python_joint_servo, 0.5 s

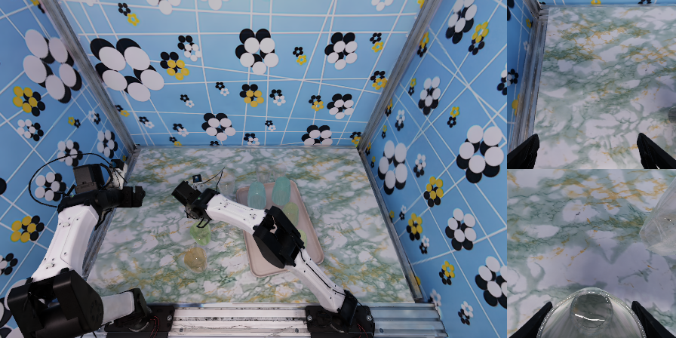R joints 57 141 122 -43 22 37, 369 154 67, 55 17 -82, 25 -97 -3, 71. L joints 18 73 60 -37 12 14, 341 382 193, 64 1 -77, 0 -100 -1, 91. Camera -112 -50 876, 63 1 -77, 0 -100 -1
right.servo_j([0.998, 2.457, 2.137, -0.757, 0.377, 0.653])
right.gripper.move(0.071)
left.servo_j([0.322, 1.277, 1.045, -0.649, 0.202, 0.249])
left.gripper.move(0.091)

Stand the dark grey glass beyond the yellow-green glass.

right.servo_j([1.006, 2.458, 2.110, -0.743, 0.410, 0.667])
right.gripper.move(0.030)
